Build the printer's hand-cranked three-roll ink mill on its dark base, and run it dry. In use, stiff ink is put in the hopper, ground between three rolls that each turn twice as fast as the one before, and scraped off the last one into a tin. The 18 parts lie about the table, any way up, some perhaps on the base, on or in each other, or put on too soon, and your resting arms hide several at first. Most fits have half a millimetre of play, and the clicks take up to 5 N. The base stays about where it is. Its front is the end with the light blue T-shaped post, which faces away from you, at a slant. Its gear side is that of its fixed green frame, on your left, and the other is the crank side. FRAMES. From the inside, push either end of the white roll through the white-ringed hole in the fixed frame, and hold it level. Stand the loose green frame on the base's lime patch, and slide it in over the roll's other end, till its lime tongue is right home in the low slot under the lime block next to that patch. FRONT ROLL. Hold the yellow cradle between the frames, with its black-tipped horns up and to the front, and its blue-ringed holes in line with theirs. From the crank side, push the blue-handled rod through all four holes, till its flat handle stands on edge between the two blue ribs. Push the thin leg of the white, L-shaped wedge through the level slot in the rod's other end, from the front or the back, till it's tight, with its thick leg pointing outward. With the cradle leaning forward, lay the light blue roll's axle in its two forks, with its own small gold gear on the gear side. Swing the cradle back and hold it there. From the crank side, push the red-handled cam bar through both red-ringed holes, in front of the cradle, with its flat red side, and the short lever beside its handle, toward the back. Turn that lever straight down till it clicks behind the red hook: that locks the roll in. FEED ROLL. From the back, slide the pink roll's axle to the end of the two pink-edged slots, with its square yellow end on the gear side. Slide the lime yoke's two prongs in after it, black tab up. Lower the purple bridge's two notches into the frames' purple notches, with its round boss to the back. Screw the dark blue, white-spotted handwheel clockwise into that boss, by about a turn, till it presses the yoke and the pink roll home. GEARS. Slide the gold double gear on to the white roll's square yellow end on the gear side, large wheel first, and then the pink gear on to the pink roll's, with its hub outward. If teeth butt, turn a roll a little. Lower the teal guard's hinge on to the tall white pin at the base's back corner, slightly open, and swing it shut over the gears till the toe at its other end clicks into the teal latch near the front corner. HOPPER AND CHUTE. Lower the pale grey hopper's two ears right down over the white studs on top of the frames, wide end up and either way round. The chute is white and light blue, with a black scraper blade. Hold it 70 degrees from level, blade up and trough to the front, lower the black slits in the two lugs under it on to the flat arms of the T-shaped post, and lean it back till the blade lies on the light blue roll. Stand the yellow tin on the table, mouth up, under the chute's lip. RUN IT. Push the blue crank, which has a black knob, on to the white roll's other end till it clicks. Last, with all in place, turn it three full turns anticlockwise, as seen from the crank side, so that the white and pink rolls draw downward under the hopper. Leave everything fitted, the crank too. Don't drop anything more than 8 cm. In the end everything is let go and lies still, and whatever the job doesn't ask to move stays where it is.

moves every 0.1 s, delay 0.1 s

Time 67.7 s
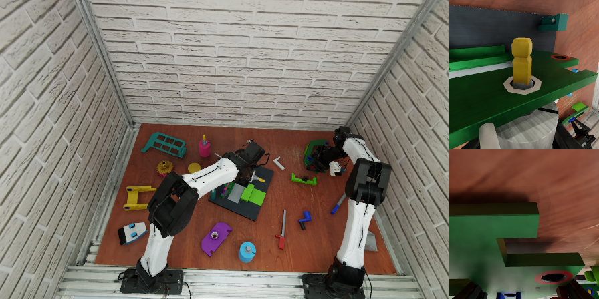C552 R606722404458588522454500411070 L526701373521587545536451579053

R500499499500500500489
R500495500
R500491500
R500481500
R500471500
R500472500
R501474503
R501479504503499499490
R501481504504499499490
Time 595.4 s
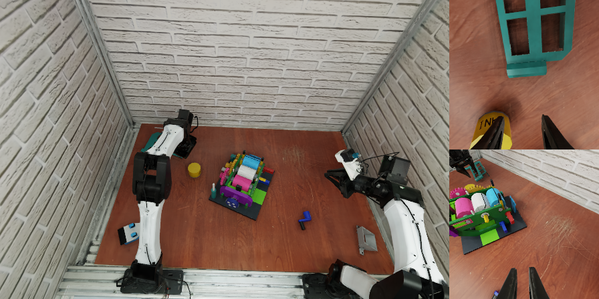C552 R591665353447554565577499563015 L461710405501596527546476586041

L447488531514484522500
L450486529514485521500
L450486530514485520500
L454486525512486517500
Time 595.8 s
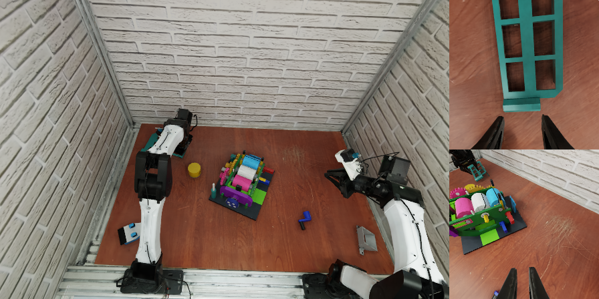C552 R591665353447554565577499563015 L451712412482592534543476587041

L458488522511488514500
L462489520510489512500
L465490519510490511500
L467491518509491510500
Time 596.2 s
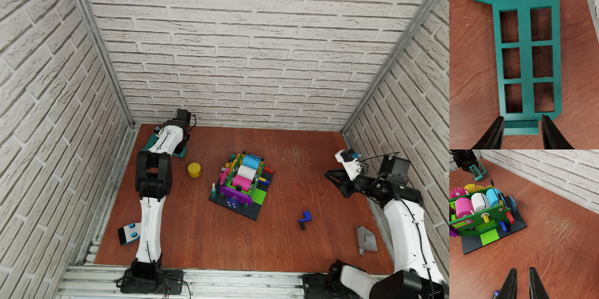C552 R591665353447554565577499563015 L446713416474590536541476588041

L468491517509491510500
L468490517508492509500
L468490517508492509500
L469488516508492509500
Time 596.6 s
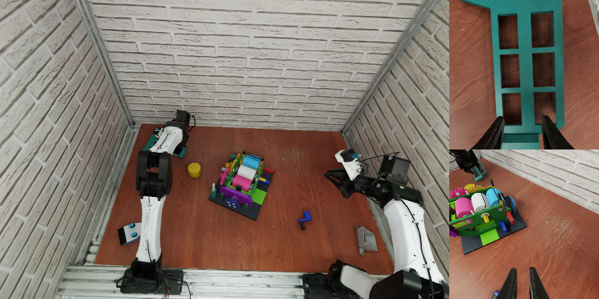C552 R591665353447554565577499563015 L445716418473589537540475588041

L471486513508492509500
L473485512508493509500
L474484511507493509500
L474484511507493509500
